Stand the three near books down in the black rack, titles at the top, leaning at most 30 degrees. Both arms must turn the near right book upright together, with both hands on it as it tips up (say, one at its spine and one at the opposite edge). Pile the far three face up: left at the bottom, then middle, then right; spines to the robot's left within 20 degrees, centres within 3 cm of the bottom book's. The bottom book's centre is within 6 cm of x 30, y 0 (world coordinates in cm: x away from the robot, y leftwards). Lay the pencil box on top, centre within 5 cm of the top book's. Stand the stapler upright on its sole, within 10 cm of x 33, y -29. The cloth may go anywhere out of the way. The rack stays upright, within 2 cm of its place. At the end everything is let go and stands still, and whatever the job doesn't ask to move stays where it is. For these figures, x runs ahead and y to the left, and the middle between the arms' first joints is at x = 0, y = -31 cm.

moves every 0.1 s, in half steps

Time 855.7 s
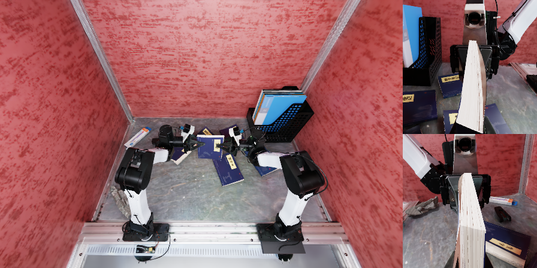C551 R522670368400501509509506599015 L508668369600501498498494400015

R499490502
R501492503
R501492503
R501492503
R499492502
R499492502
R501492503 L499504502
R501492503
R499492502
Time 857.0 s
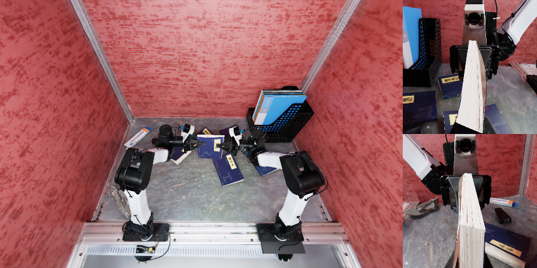C551 R522669368400501509509506599015 L508668369600500498498494400015

L499506502
L499506502
L499506502
L499506502
L499506502
L499506502498498499540
L499506502498498499540
L500504496500504500535
R499512488495494496490 L500496480503516499507
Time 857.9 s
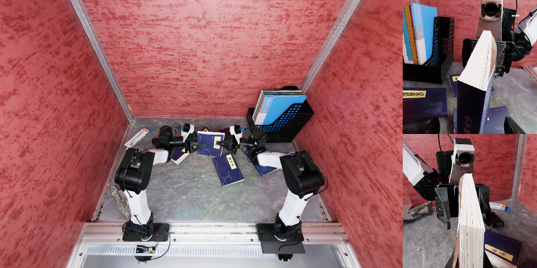C551 R522667370401499513513503599015 L507669373600501509509493401057

R499518484494492495490 L501496474503520499500
R499518484493492497490 L501494474503520499500
R499514484495492496490 L501492474503520499500
R500510487497494496490 L501490479503516499500
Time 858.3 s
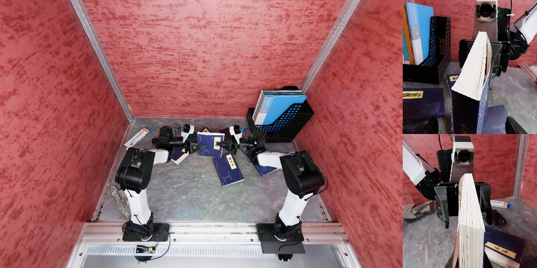C551 R522668370401500512512506599015 L507669371600500505505493400058

R500510491 L501492483502514501500
R501504494 L499496488502508501500
R494482499504518502490 L475498492
R486462502505538503490 L449502496
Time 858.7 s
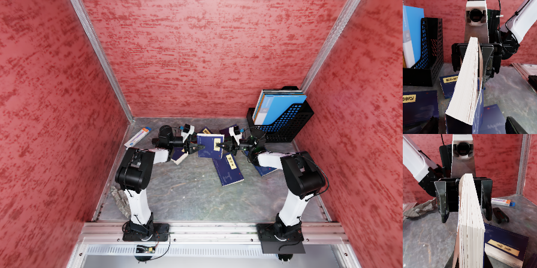C551 R522668368401501513513506599015 L507668369600500499499494400058

R486450511509556504490 L430502498
R494446526509566504490 L417502498
R514460549507576503490 L445496500497492501500
R529476560501580503490 L473492505496486503500
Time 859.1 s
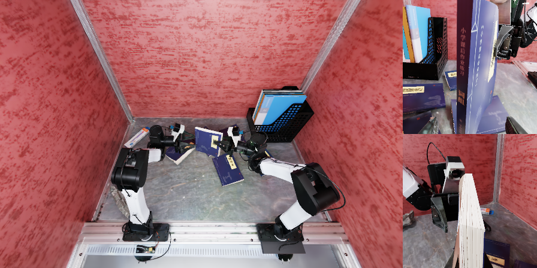C551 R519659367407498537537501593015 L496669371600500502502494400058

R543484567499584502490 L492492507495480506500
R554486568499586502490 L497492512496474509500
R569488568499588502490 L495502511497470516500
R582488565499588502490 L493516510495468520500
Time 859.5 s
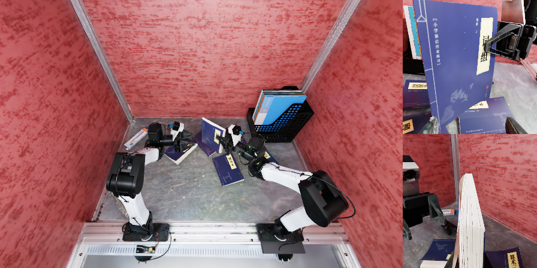C551 R524657373427500568568501573015 L495667373599504511512493401058

R596492563499590502490 L490526502492470525500
R607494559500592500490 L489534495493472528500
R617498551500592500490 L488540483494476532500
R625502544498592499490 L485544475494480537500
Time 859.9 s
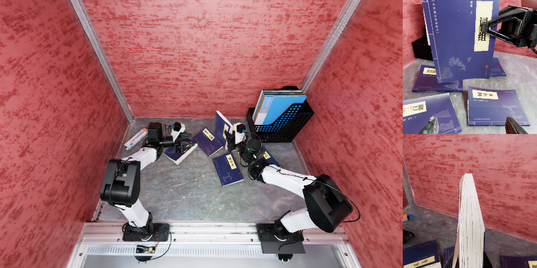C551 R536658381459503591591500541015 L493669373596516524525493403058

R632502534500592500490 L480550462492484540500
R636500527501592498490 L478554454491486542500
R632492520503592499490 L475554441492492545500
R629486517504592500490 L473554432491496547500
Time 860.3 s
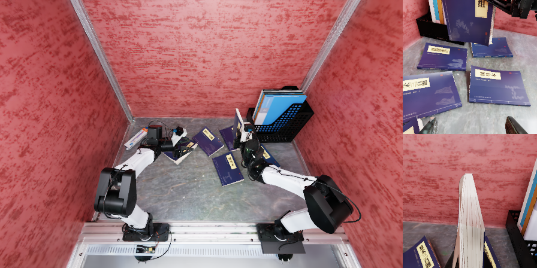C551 R554660385499505600600496501015 L490674368590533529532495405058

R617476515507592503490 L468556418490502549500
R605468517509590504490 L463556410488506549500
R591470519509590504490 L460554397487510551500
R583476517507590503490 L458552387486516553500
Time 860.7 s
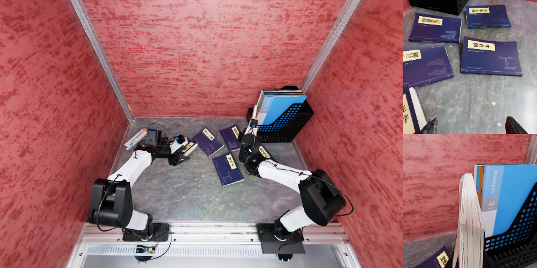C551 R568655388539502592592496461015 L486680357581553526531498405058

R587484537505590503490 L469538410488514539500
R597494553504590502490 L479528437490510526500
R608502567503586504490 L488518461493506514500
R616510568501580503490 L492510474498504510500
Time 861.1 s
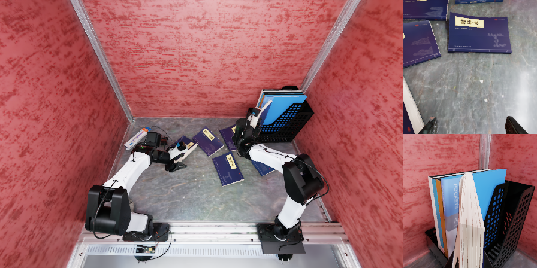C551 R580652399572500570570497428015 L483684350575563520528498404058

R612514566499572502490 L496504480499504506500
R609516565500566500490 L498502481500504504500
R607516564500556500490 L499502484
R608518562500548500490 L501502489
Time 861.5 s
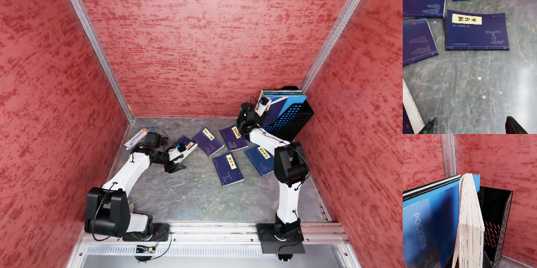C551 R598651412589500545545499411015 L483683349574564520526499404058

R605530554496540498490 L499504493
R600542550496536500490 L500506496
R576584536497528501490 L499506497
R555620528499520502490
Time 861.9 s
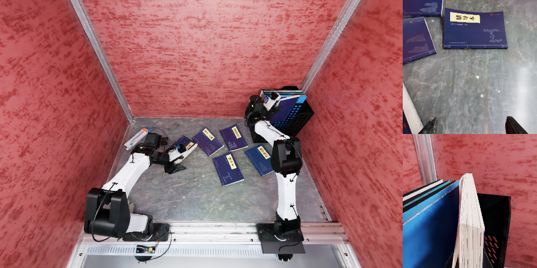C551 R613654419595500530530500405015 L482684348574565519526498403058

R526632515500512500490
R512626508502508501490
R504612502504506500490
R503598499506506501490
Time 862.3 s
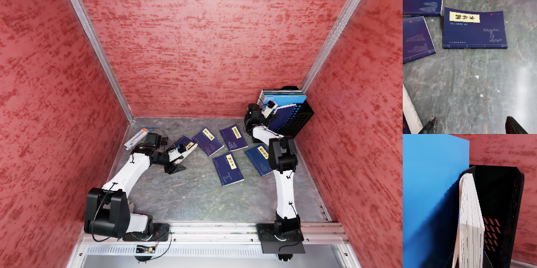C551 R615670421596500528528498404015 L482684348574565519526498403058

R503598499508506502490
R502602496504506500490
R502590496502506501490
R502576496500506500490
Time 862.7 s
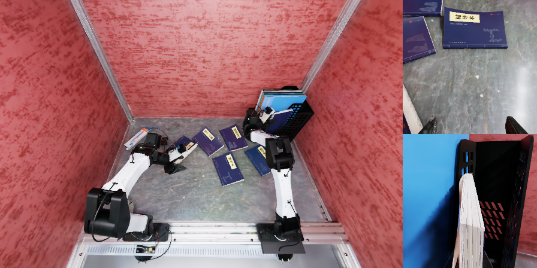C551 R615680421596500528528499404015 L482684348574565519526498403058

R504558497496506498490
R504554497496506498490
R502550496496506498490
R503546495496506500490
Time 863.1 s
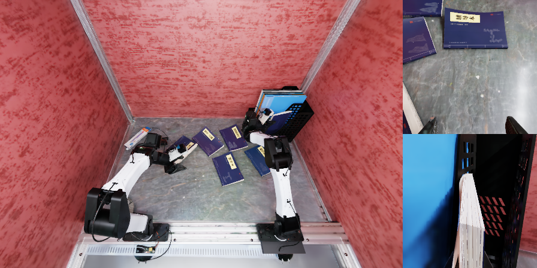C551 R615683421596500528528499404015 L482684348574565519526499403058

R503540495496506500490
R503538495496506498490
R502534496498506499490
R502532496
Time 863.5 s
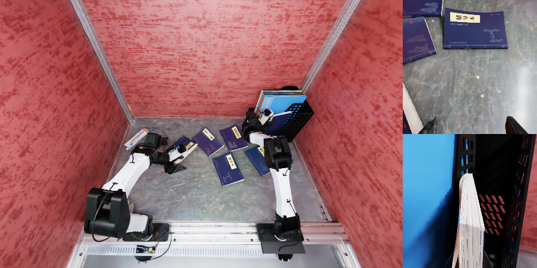C551 R615684421596500527527498404015 L483684348574565519526499403058

R502532496496506498490
R502518496
hold
R500492500
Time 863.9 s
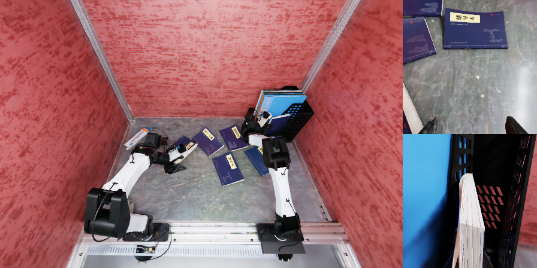C551 R616689421597500525525496403015 L483684348574565519526499403058

R500490500
R499492502
R499494502
R499496502
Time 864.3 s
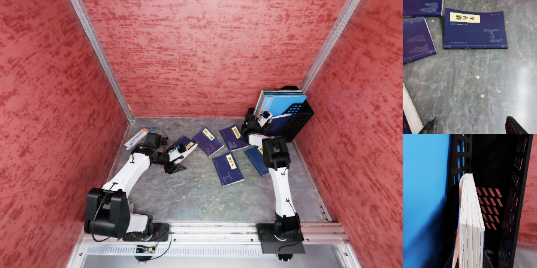C551 R616688421597500525525497403015 L483684348574565519526499403058

hold
hold
hold
R501498507492498498490 L513508510488490497500
R500498513484498497490 L523516522477478493500
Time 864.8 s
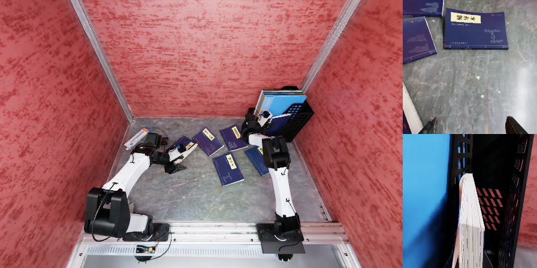C551 R616687421597500525525496403015 L483684348574564519528496404058

R498500513486498498520 L534524531467470491500
R500506509487498498520 L538528536460464490500
R500516504487498498517 L537528539460460490500
R502522501487498498500 L538524542460458490500
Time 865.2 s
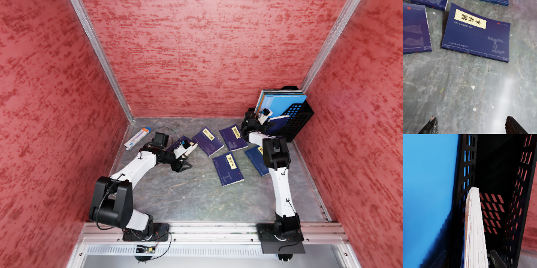C551 R615685422597500525525494403033 L489689352575564516540476412058

R486510498492494498500 L538524542462456491500
R469500494494488499500 L540524541462456491500
R451480488496484500500 L541524539463456489500
R433456482497480501500 L543524540461456488500
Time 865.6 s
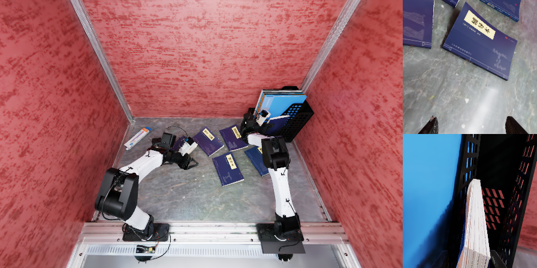C551 R612687421596500528528490404033 L496693356575564517553457427058

R421416480502478501500 L544524538461456488500
R419396479505478503500 L544524538461456488500
R422408463507470503526 L546520537462456486500
R425432449507462503526 L548516538465456486500
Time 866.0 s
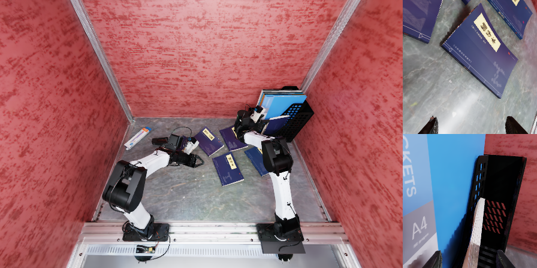C551 R598673417592500540540493409052 L503699358576563516561439450058

R427462463505448504514 L551510537465456486500
R425472491508438506500 L552506536465456486500
R424488535502428505500 L553502534464456483500
R421502560496424505500 L553500534464454483500
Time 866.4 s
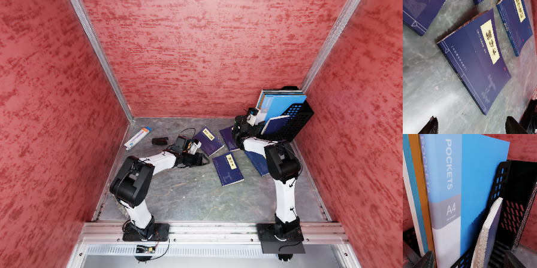C551 R587670415577502564564494423059 L511703359577562516564427476058

R416520571484420501500 L554500535465456481500
R411536566476420500500 L557502534465456481500
R413558554465420499500 L558514532463456480500
R414572541459422498500 L559524530463456480500
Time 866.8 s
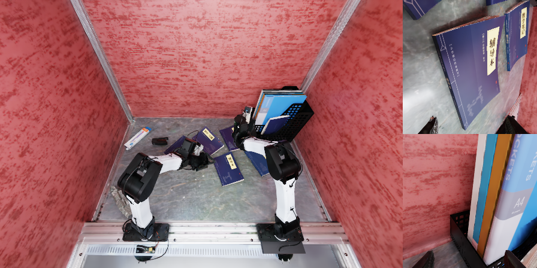C551 R574676425548511587587488453059 L519707359578560516561421505058

R421586527452426499500 L543514531476466484500
R425594513447428499500 L526500530492476489500
R431596496444432502500 L510486529501484494500
R435594483442434506500 L506486525506490496500
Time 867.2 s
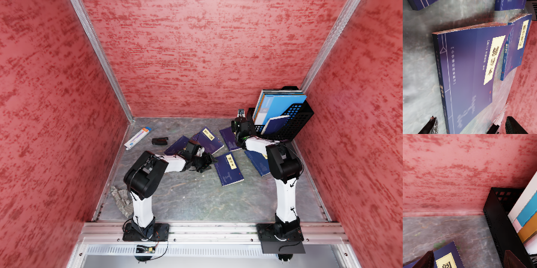C551 R564691427519534592597481487059 L522709360579558518556419518058

R441580465441436512500 L504490520505492498500
R446566455439440516500 L504492520507494499500
R453554436438444519500 L503494517506494501500
R457542422436446523500 L503496512
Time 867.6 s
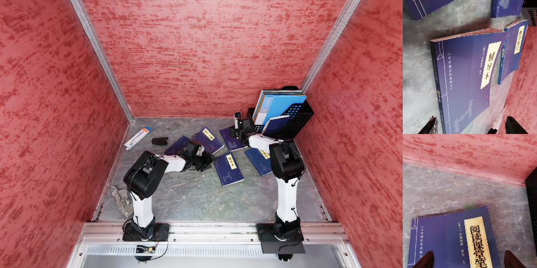C551 R558703422493561579598488518059 L522708362579558521555418518058

R463528405434450528500 L503496508
R468518394432454532500 L505496504
R474514382432460536500 L504496502
R474510373430464540500
